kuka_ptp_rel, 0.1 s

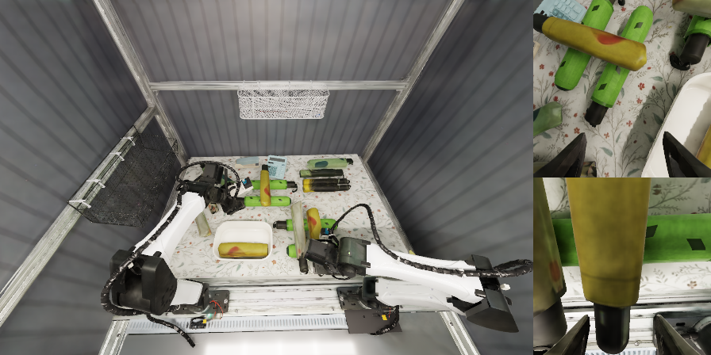R joints 66 67 47 -67 11 70, 97 -152 91, 17 -2 -98, -5 -100 1, 57. L joints -12 85 70 -47 22 50, 336 171 173, 35 -46 -82, -90 -42 -14, 64. Camera -53 57 795, 63 -1 -77, -2 -100 -1

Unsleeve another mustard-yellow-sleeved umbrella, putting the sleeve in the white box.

R: PTP_REL {A1 -0.13, A2 0.14, A3 -0.73, A4 0.79, A5 0.00, A6 -0.11}
R: GRIP(57.7)
L: PTP_REL {A1 -0.15, A2 0.27, A3 0.06, A4 0.02, A5 -0.26, A6 -0.18}
L: GRIP(65.5)
